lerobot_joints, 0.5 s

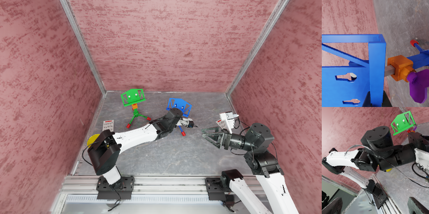R joints 10 32 46 -23 -62 38, 145 -130 362, 32 94 -9, 64 -29 -72, 85. L joints -53 95 68 -1 -27 77, 353 -38 234, 83 -36 -42, -38 17 -91, 10. Camera -120 75 863, 63 -2 -78, 0 -100 3
{"right_j1.pos": 9.7, "right_j2.pos": 31.9, "right_j3.pos": 45.6, "right_j4.pos": -22.9, "right_j5.pos": -61.7, "right_j6.pos": 38.1, "right_grip.pos": 92, "left_j1.pos": -53.3, "left_j2.pos": 94.7, "left_j3.pos": 67.9, "left_j4.pos": -1.2, "left_j5.pos": -26.6, "left_j6.pos": 76.9, "left_grip.pos": 11}

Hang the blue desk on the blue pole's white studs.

{"right_j1.pos": 9.7, "right_j2.pos": 31.9, "right_j3.pos": 45.6, "right_j4.pos": -22.9, "right_j5.pos": -61.7, "right_j6.pos": 38.1, "right_grip.pos": 93, "left_j1.pos": -52.5, "left_j2.pos": 95.2, "left_j3.pos": 67.8, "left_j4.pos": -0.6, "left_j5.pos": -25.7, "left_j6.pos": 77.3, "left_grip.pos": 0}
